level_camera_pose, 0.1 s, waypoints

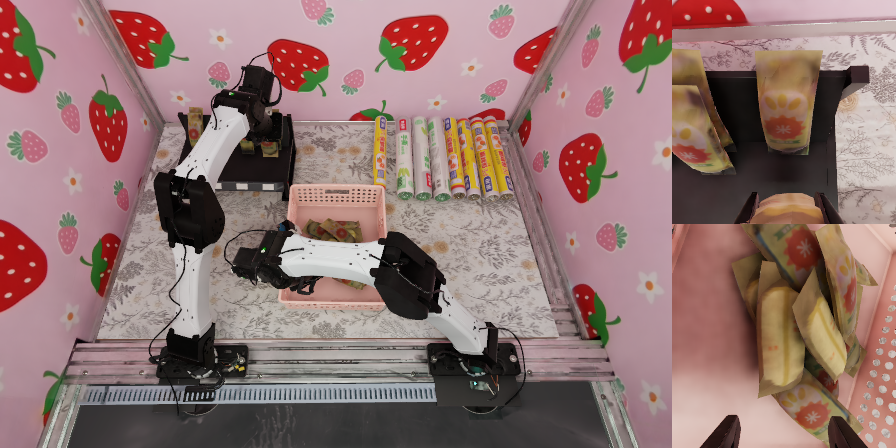R -48 808 370, 33 82 47, 83 -49 27, 54. L -189 718 714, 0 84 54, 100 3 -4, 32. Camera 889, -1 86 51, 100 1 0
R488702342533582547583451527054 L453679429500584554600503496032

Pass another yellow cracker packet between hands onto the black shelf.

R489706344533582547583451528053 L453680431500584554600502496030
